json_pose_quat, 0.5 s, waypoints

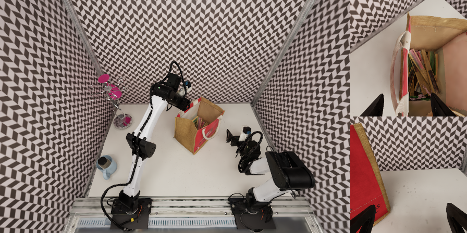R 375 -291 136, 99 7 -8, 6 -100 -5, 95. L 463 24 279, 41 -48 -78, -68 -73 10, 60. Camera -114 70 872, 64 1 -77, 0 -100 -1
{"right": {"position": [0.375, -0.291, 0.136], "rotation": [0.040, -0.736, -0.006, -0.675], "gripper": 0.095}, "left": {"position": [0.463, 0.024, 0.279], "rotation": [0.162, 0.884, -0.329, 0.290], "gripper": 0.060}}

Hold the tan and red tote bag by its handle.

{"left": {"position": [0.462, 0.023, 0.278], "rotation": [0.165, 0.882, -0.334, 0.290]}}
